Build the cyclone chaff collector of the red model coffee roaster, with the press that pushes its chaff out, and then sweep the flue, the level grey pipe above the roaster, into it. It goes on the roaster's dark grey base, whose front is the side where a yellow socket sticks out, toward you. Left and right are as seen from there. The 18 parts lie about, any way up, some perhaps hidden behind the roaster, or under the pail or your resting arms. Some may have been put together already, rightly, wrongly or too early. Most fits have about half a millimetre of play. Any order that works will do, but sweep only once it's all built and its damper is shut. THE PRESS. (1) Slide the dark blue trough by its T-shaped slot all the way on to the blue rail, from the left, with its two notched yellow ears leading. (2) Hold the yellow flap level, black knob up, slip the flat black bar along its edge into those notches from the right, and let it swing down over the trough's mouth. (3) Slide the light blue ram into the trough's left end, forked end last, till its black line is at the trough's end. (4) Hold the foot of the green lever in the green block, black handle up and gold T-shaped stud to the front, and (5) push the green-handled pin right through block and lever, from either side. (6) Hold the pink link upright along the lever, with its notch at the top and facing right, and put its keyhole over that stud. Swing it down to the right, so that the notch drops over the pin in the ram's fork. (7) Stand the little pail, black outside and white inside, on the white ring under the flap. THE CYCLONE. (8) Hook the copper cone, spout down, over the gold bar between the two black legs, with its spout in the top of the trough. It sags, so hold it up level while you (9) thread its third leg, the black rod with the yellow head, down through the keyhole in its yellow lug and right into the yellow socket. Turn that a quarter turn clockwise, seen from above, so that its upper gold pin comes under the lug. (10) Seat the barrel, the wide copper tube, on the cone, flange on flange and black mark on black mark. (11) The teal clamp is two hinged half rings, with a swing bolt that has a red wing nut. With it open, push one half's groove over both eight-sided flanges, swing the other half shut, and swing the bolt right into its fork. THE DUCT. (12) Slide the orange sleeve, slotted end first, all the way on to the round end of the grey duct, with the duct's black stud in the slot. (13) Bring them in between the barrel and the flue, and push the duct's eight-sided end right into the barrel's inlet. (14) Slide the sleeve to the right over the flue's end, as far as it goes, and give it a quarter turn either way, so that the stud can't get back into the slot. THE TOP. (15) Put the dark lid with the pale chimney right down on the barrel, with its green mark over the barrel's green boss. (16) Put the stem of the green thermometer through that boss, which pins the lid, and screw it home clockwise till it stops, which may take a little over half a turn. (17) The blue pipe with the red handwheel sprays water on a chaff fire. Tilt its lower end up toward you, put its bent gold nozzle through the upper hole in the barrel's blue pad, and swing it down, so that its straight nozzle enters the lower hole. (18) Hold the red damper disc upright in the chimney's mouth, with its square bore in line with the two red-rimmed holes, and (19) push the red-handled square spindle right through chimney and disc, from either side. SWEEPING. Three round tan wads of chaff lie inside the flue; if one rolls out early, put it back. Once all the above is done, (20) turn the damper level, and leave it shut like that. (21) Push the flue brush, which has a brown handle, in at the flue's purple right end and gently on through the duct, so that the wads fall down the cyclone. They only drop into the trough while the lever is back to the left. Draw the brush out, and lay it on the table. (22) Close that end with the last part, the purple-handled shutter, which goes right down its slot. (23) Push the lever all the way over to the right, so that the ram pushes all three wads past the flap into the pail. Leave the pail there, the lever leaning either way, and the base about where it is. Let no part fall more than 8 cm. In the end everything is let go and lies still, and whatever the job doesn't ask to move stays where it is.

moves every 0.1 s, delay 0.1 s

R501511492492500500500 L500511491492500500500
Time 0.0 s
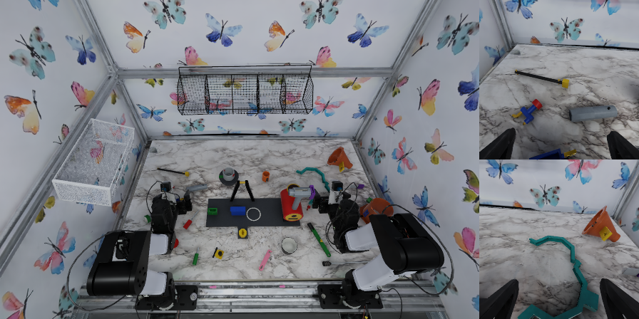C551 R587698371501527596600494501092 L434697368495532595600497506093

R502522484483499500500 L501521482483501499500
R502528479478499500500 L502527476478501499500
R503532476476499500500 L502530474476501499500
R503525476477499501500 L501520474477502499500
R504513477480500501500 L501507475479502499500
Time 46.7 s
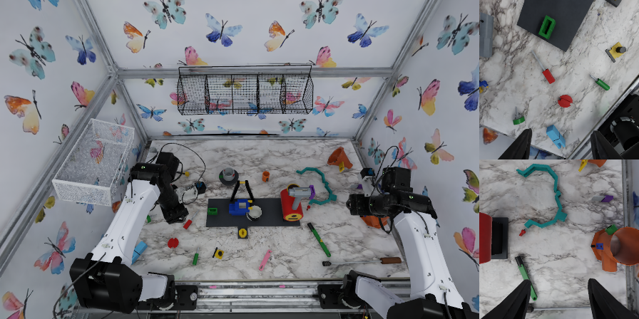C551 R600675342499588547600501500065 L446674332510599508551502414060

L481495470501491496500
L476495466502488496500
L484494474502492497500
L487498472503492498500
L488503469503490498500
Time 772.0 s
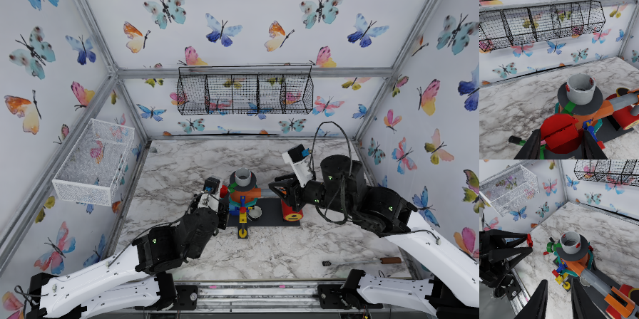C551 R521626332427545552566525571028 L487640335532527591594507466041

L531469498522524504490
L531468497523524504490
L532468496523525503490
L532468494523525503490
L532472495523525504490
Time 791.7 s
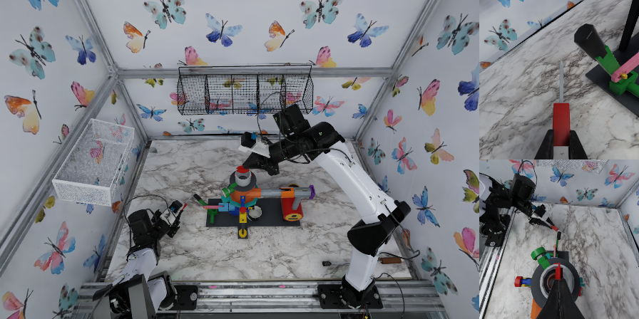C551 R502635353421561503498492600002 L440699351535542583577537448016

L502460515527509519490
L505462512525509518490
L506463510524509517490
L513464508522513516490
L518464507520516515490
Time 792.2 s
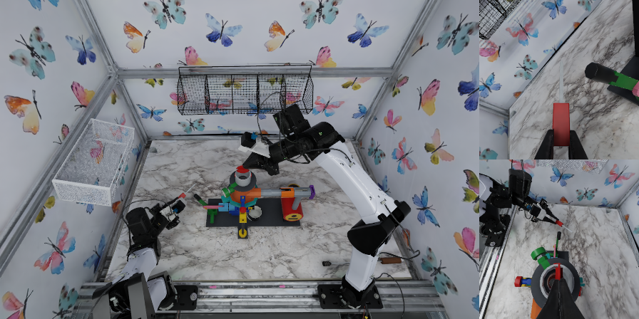C551 R502635353421561503498492600002 L441688355537526589561566456016

L522460506520518515490
L523455506522519515490
L523454503523519515490
L523455501523519516490
L523456499524518516490
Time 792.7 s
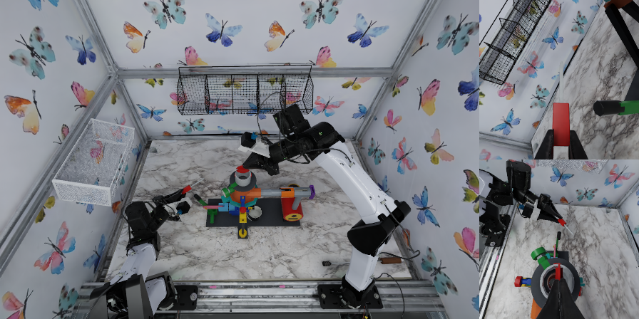C551 R502635353421561503498492600002 L448677357550516585542581460016

L523455497524518515490
L522456494524518515490
L522456493525517515490
L522457491525517515490
L522459489525517514490
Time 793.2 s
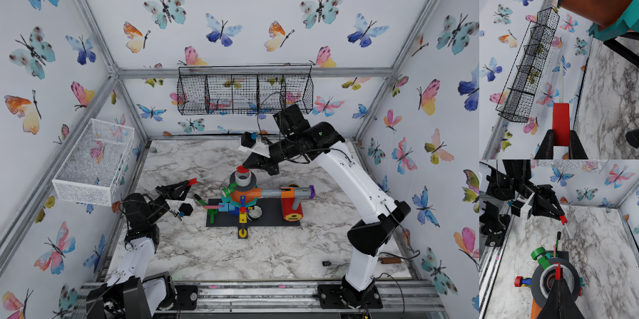C551 R502635353421561503498492600002 L455663357565505576521595475016

L520460487525516514490
L519461486525515514490
L516466488523512512490
L513470491520510511490
L511479496514505507490
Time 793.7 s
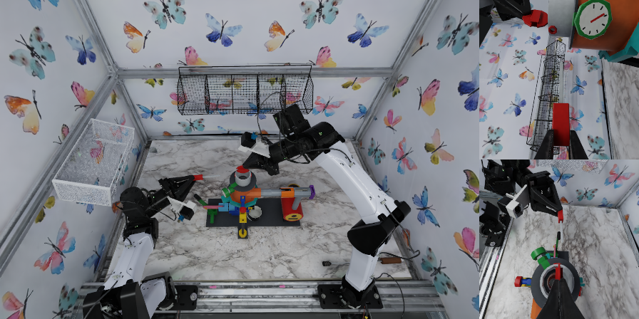C551 R502635353421561503498492600002 L462651354577497563504600500016

L510486500509501504490
L513491500505500502490
L512492501504499502490
L510492501504498501490
L507493501503498501490
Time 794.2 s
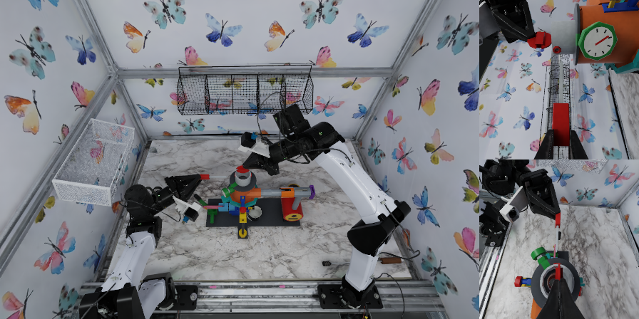C551 R502635353421561503498492600002 L467649353580496559501600506016

L506493502503498501490
L506494501
L507493501
L506493500
L503493501
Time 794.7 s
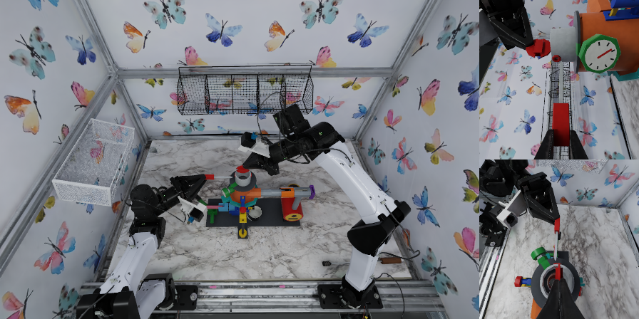C551 R502635353421561503498492600002 L471649353581496559500600507016

L500493502
L498494502
L499493501
L499493501
L499493501
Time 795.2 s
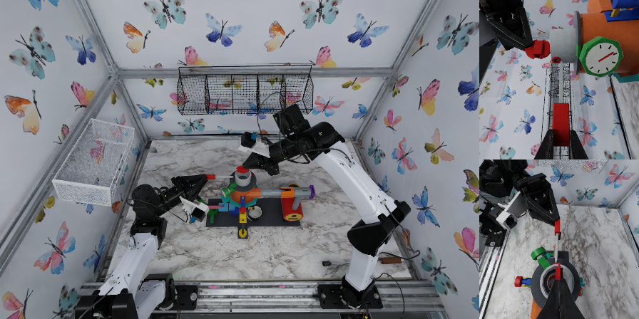C551 R502635353421561503498492600002 L472649353580497560499600506016

L499493500
L499495500
L500497500
hold
hold
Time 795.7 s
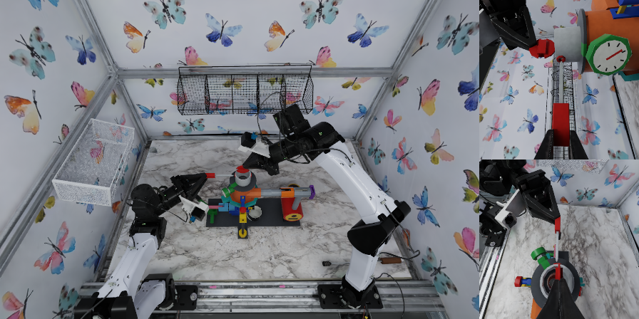C551 R502635353421561503498492600002 L472647353580496560499600509016

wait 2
R500500501
hold
R500501501
R499502501
R499503501500500500499
R499504500
R500505500
R500506500
R500504500
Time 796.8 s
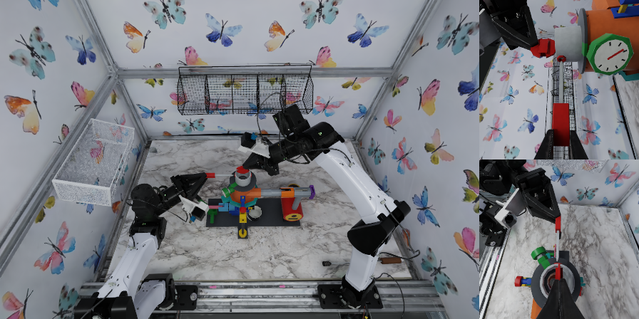C551 R502636353421561503498493600002 L472647353580496560499600509016

hold
R501498500
R501497500
R501497499
R501496498
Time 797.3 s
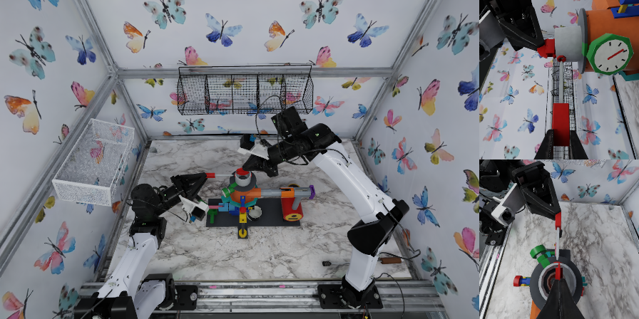C551 R502638353422562502498494600002 L472647353580496560499600509016

R501496498
R502495498
R502494499
R501495499
R501497499
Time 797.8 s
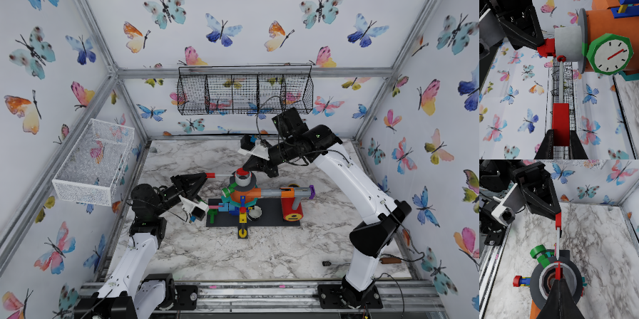C551 R502638353421561503498493600002 L472647353580496560499600509016

R501497499
R501498499
R500498499
hold
hold
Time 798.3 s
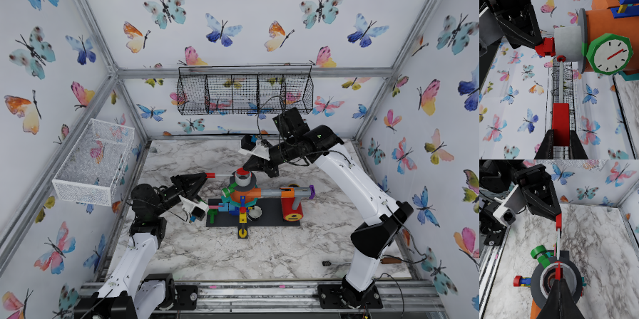C551 R502638353421561503498492600002 L472647353580496560499600508016

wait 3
R500501501
hold
R500502501500501500499
R500502501
R500502500
R500500500
hold
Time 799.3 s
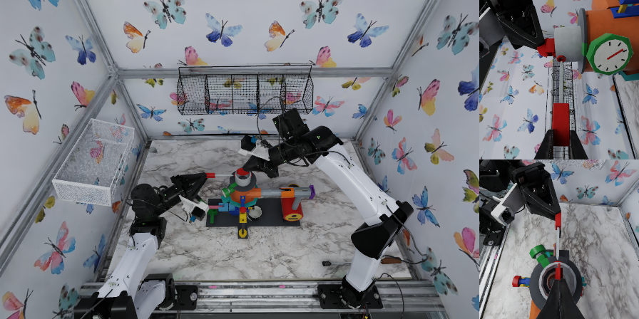C551 R502638353421561504498492600002 L472647353580496560499600508016

R501500500
R501501500499501500499
hold
R500502500
hold
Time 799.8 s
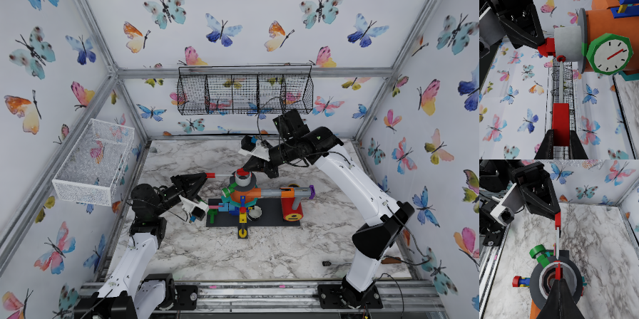C551 R502639353421561504499492600002 L472647353580496560499600508016

R500500501
R500502501
R499503501501500501499
R499505501
R500506500
R500504501
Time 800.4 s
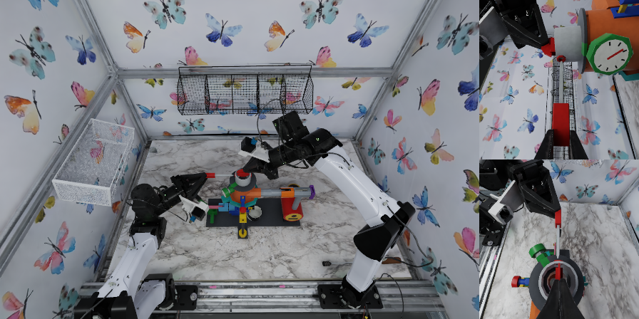C551 R502640353421561504499492600002 L472647353580496560499600508016

R499504500
R499503500500500500499
R500504500
R500503500
R500502500
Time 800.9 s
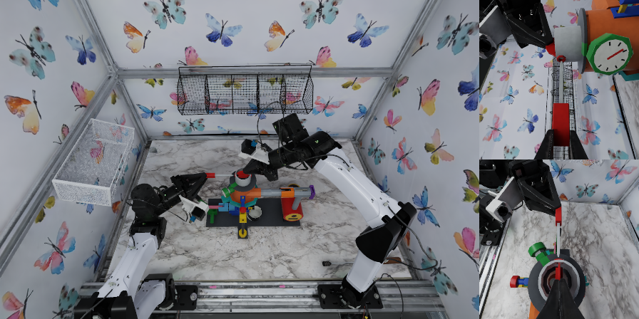C551 R502642353421561504499492600002 L472647353580496560499600508016

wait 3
L500499501501500499490
L501498502502499499490
L502499501
L502500500
L502501500500500499490
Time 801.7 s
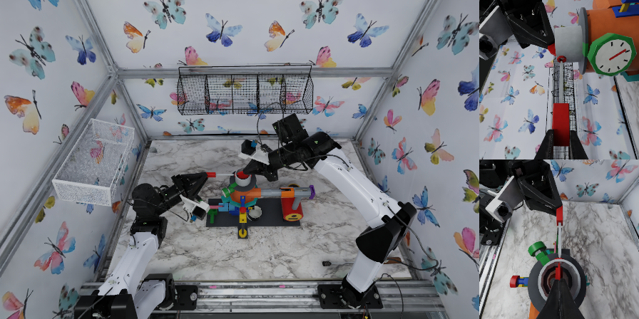C551 R502643353421561504499493600002 L473646354580495560499600510016

L502503499
L501503499
L500503500
L499503500
L499503500
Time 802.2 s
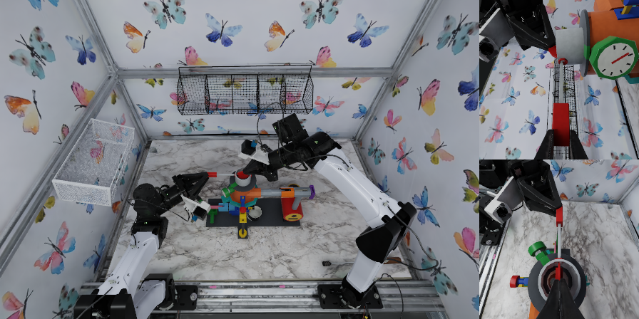C551 R502643353421561504499493600002 L473646354580494560500600510016

L499503500
L500503500
L499503500
L500503499
L500503499
L500503499
